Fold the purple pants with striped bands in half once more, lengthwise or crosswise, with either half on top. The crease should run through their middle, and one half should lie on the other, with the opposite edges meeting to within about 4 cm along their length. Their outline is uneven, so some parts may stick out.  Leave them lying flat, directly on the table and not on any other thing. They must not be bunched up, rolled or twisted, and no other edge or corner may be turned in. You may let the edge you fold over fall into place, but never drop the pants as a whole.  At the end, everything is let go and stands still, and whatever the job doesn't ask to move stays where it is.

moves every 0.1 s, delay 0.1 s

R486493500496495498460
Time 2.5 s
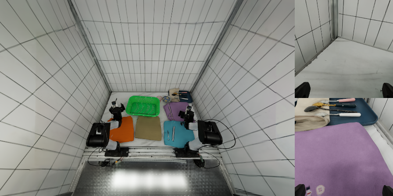C549 R606707385524548584596500473093 L419685391463522590592493539093

R473487500491491497460
R471483502492490497461
R468480504491489495481
R466488500487488494490
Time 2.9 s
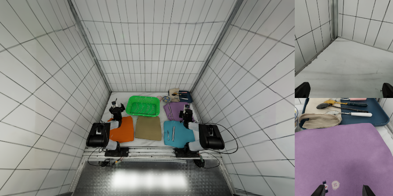C549 R598703385517552584598498481040 L419685391463522590592493539093

R472495497487490495500
R470494497486489494500
R468495497485489493500
R472495498488490494500
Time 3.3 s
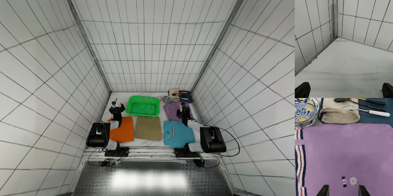C549 R588701385509561578600493494035 L419685391463522590592493539093

R470497498488489494500
R469503496486489493500
R475503497488491494500
R472504498489490494500
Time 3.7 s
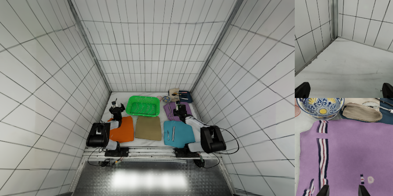C549 R577699386502569572599489507035 L419685391463522590592493539093

R476507497489491494500
R475507499489490494500
R481504500492493495500
R486503499493494496500
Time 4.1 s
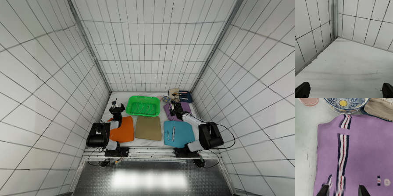C549 R568701385498577564597486520035 L419685391463522590592493539093

R487504499494495496500
R485504500494494497500
R486503501495494497500
R488502501496495497500
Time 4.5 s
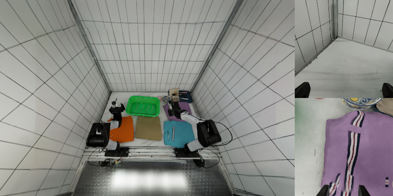C549 R565703385498580559596485524035 L419685391463522590592493539093

R488501501497495498500
R488501501497495498500
R488501502497496498500
R490500503497496498500
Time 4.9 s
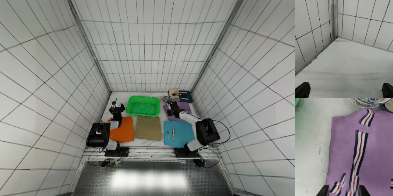C549 R563704385497582557595484528035 L419685391463522590592493539093

R492500502498497499500
R495499502
R496499501
R496498501
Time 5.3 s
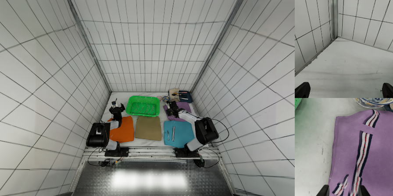C549 R562705385497583555594484530035 L419685391463522590592493539093

R496498502
R496498502
R497499502
R499500500
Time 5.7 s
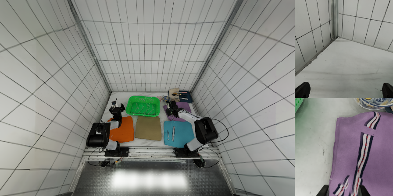C549 R561704385497584555594483531035 L419685391463522590592493539093

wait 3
R499511502
R499521503
R499527504
R499525503
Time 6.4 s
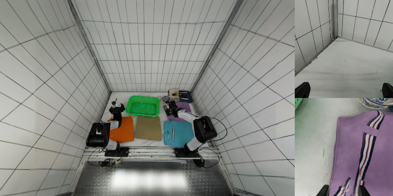C549 R560708386497584554593483531035 L419685391463522590592493539093

R500520502
R500515503503500501500
R500514502503500501500
R500514501
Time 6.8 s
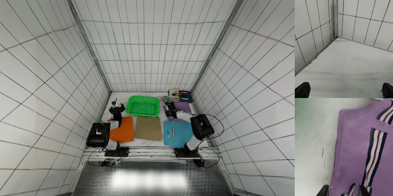C549 R560713386497584553593483532035 L419685391463522590592493539093

R501511500
R501510500
R501511499
R501513499
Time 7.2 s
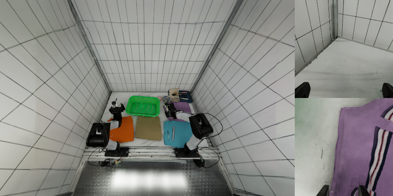C549 R560716387497584554593483531035 L419685391463522590592493539093

R502512498500500500495
R502508498501500500495
R502505498501501500495
R502504498501501500495
